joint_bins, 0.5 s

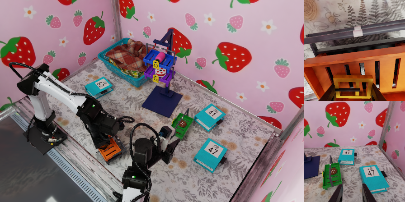R joints 28 24 20 -7 33 6, 252 -274 228, 98 -9 -17, -10 -100 0, 29. L joints -72 100 70 -60 -2 -49, 104 14 71, 3 -1 -100, -39 -92 -1, 49. Camera -173 -534 1025, 49 43 -76, 65 -76 -1

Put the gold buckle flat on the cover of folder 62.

128 128 128 128 128 128 80 151 110 132 105 128 162 118
